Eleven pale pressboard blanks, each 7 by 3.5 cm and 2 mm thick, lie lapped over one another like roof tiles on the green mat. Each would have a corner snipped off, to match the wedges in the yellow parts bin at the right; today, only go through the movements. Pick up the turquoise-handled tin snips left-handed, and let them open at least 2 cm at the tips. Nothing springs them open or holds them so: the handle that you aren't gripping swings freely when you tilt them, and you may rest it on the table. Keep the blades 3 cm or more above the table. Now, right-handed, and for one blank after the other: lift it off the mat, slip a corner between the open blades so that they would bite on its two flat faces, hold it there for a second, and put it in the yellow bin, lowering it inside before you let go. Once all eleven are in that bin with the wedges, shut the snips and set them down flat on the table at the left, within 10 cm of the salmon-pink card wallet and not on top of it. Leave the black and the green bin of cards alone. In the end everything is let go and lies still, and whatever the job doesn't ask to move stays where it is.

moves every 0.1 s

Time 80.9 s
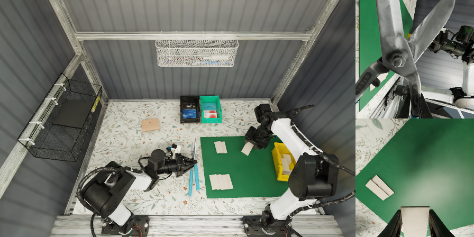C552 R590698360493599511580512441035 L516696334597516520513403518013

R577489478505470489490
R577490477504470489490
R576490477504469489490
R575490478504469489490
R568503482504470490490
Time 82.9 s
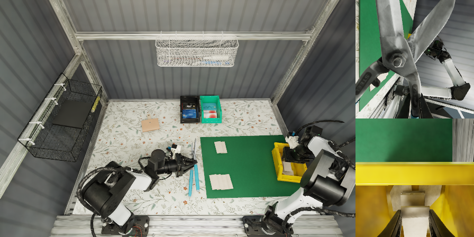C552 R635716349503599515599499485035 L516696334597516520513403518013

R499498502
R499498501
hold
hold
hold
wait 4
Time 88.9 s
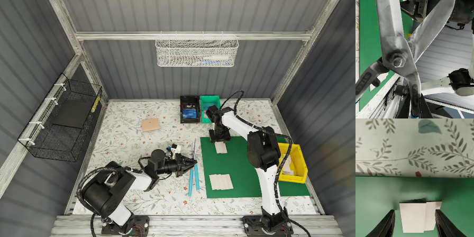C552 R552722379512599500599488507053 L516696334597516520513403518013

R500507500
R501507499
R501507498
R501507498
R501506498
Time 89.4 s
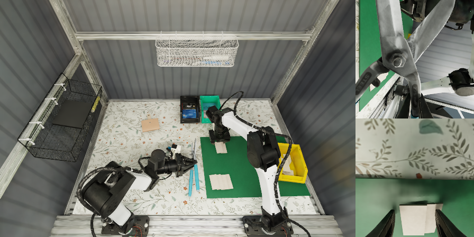C552 R552723379512599500599488507053 L516696334597516520513403518013

R501504500
R500502500
hold
hold
hold
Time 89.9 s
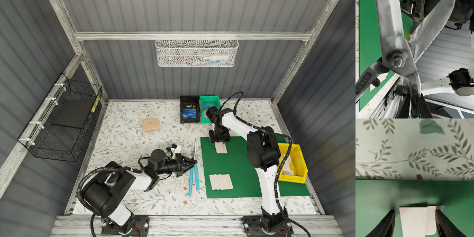C552 R552723379512599500599488507053 L516696334597516520513403518013

R501501499500499500473
R501501499500500500473
R501500500500500500485
R501500500500500500492
R501500500500500500492
R500500500500500500492
R500487500501504502490
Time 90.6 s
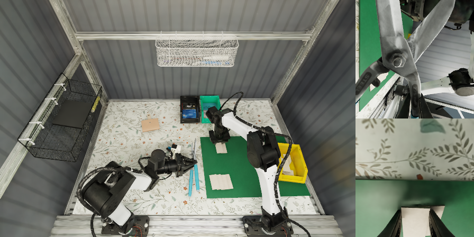C552 R552723379511599500599489507035 L516696334597516520513403518013

R500475499501508503490
R497458498501517506490
R494442496502525508490
R490442496504531511490
R489450492504535512490
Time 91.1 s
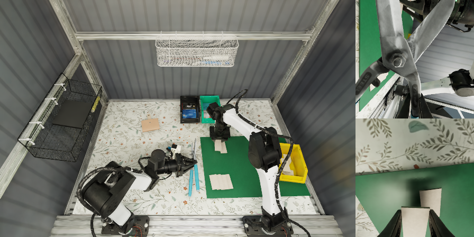C552 R551715378506600498599494487035 L516696334597516520513403518013

R487461488504536512490
R486470487503537512490
R485476487503538512490
R482476491504538513490
R479474493506538513490
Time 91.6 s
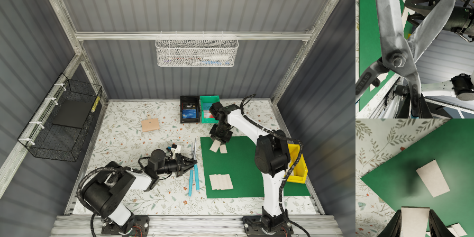C552 R549711371495600498584503446035 L516696334597516520513403518013

R477473494507537513490
R477473495507534513490
R478474497507531512490
R472474501506525510490
R466475503506519508490
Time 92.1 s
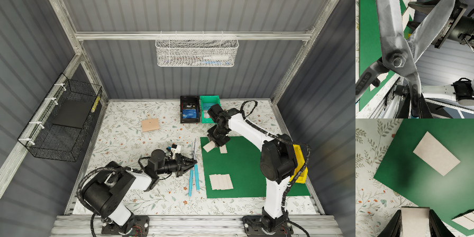C552 R542708366487599504559511420035 L516696334597516520513403518013

R464475504505513507490
R466475506506508505490
R473479508505506504490
R480487506502504502490
R486493503501503501490
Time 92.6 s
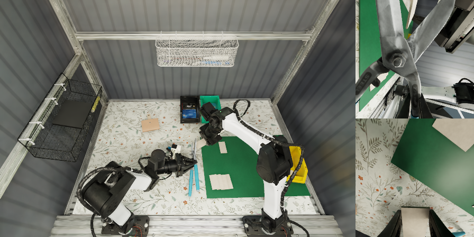C552 R531703367482598510553518417035 L516696334597516520513403518013

R490493502
R493492501
R494491502
R495492502
R495492502
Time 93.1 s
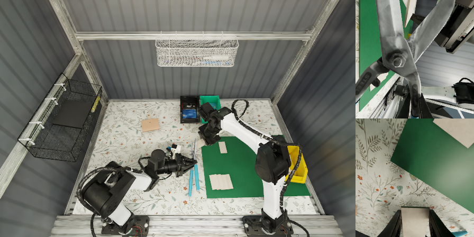C552 R530703367482598509552517416035 L516696334597516520513403518013

R495492502
R496493502
R499496501
hold
hold
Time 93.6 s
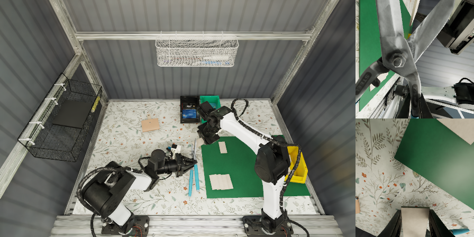C552 R529701367482598510551518416035 L516696334597516520513403518013

hold
hold
hold
hold
hold
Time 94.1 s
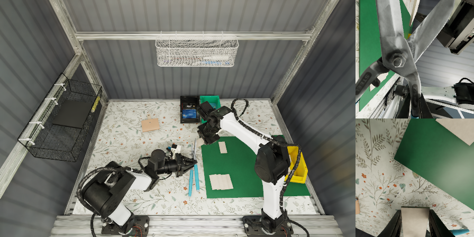C552 R529701367482598511551518416035 L516696334597516520513403518013

hold
hold
hold
hold
hold
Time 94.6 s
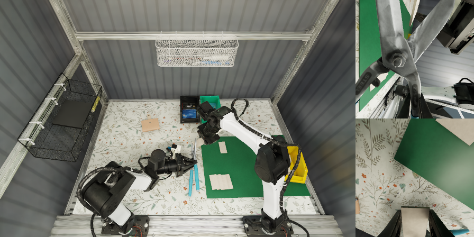C552 R529701367482598511551518416035 L516696334597516520513403518013

R512502500500499499490
R525505500500498499490
R550505495501493497490
R570499492503488496490
R579485490506482496490
R577476490509477496490
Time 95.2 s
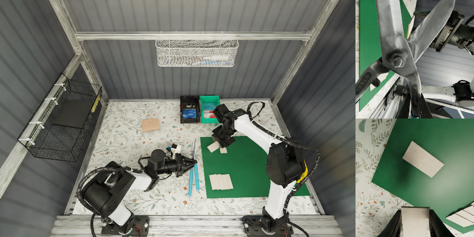C552 R552704364488599506558512419035 L516696334597516520513403518013

R575478487508474495490
R576485484506472493490
R577489481504472492490
R578490479504471491490
R577489478504471491490
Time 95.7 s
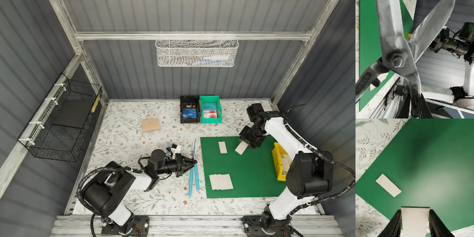C552 R583699360493599510576512437035 L516696334597516520513403518013

R576488478504470491490
R575489478504470491490
R574490478503469491490
R573490478503469491490
R572490479503469491490
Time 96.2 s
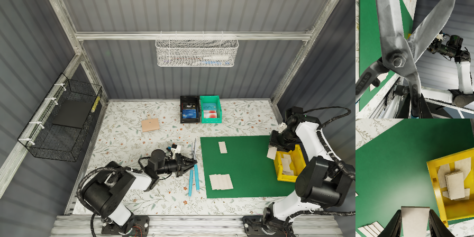C552 R616696354499599512591505458035 L516696334597516520513403518013

R566502482504470492490
R561514487505471492490
R538533495504477495490
R519548500503482497490
R503548504502488499490
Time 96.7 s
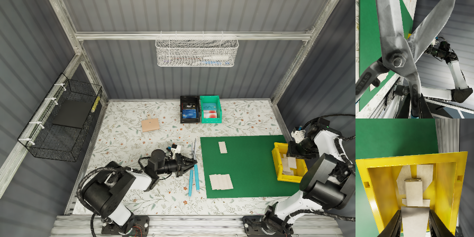C552 R635706348503599512598499480035 L516696334597516520513403518013

R500539507504492500490
R502525510506495499490
R502518510506497499490
R501511507505498500490
R499507505504498501490
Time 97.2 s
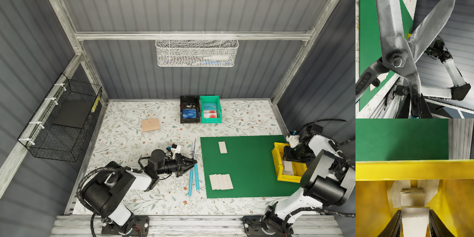C552 R635714349505599514599498483035 L516696334597516520513403518013

R498504503503498502490
R497504501502498502490
R496504500501498502490
R496505500501498503490
R496504500501499503490
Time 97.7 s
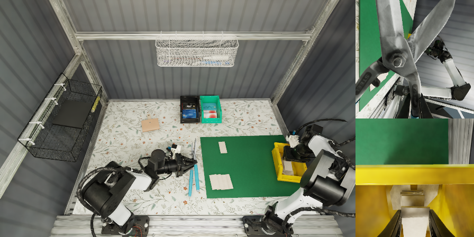C552 R635715350504599515599498485035 L516696334597516520513403518013

R497503500
R497501501
hold
hold
hold
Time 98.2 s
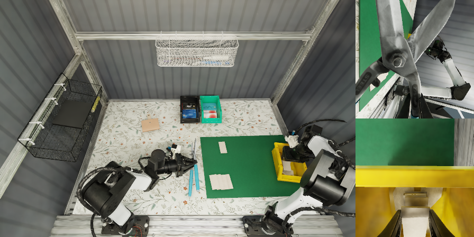C552 R634715350502599516599500486035 L516696334597516520513403518013

hold
R500500500500500499514
R501500500500500499506
hold
hold
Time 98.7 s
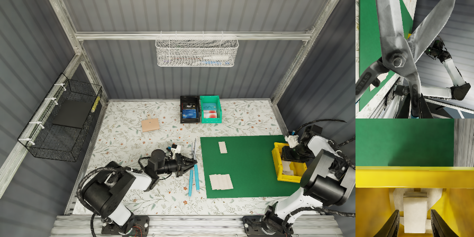C552 R634715350502599516599500486041 L516696334597516520513403518013

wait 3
R500487499
R501473499499499500500
R495449502498498500513
R490428506498497499513
R465441511496496499508
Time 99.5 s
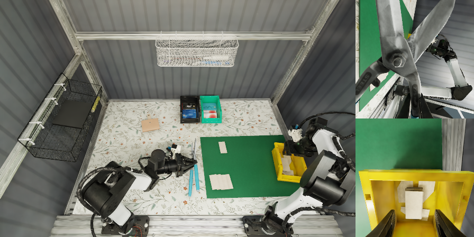C552 R634703354503599516599499488053 L516696334597516520513403518013

R438464513494496500500
R420490512491497502500
R421501514491499501500
R430508518493502500500
R435515523494504499500
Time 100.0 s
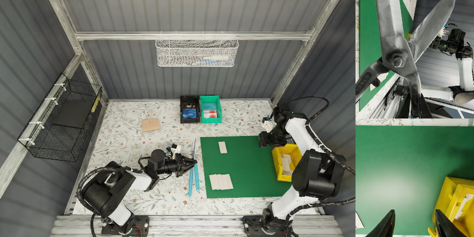C552 R603701362500600507600500501053 L516696334597516520513403518013

R436521525495505499500
R435522527496504499500
R435521530498504499500
R434521533499503499500
R441518530500504499500
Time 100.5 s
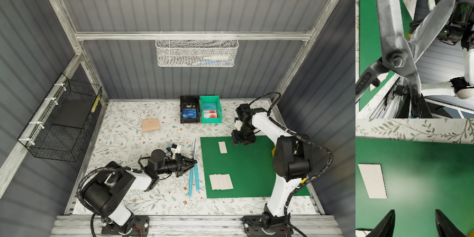C552 R574713371501600499600499505053 L516696334597516520513403518013

R448516526500504499500
R461511520500504499500
R469507516500503499500
R479504511499503499500
R485502506498503499500
